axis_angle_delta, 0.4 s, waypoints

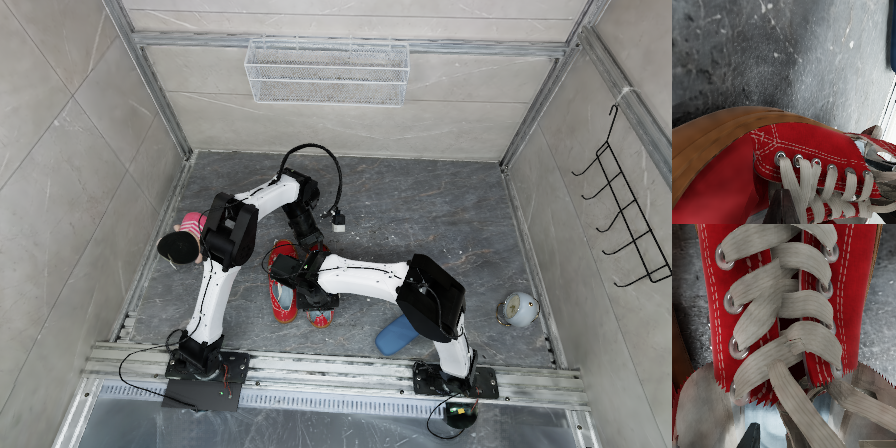R 165 38 54, 15 0 -99, 9 -100 2, 29. L 297 52 59, -50 -42 -76, -70 -32 64, 0. Camera -174 -27 938, 56 3 -83, 6 -100 0

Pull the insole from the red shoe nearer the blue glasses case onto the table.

right position: 0.7 0.0 -2.1; rotation: -0.21 0.98 -0.04 3.1; gripper: 3.0
left position: -0.1 0.2 -1.2; rotation: 0.67 -0.57 -0.48 1.5; gripper: 0.1
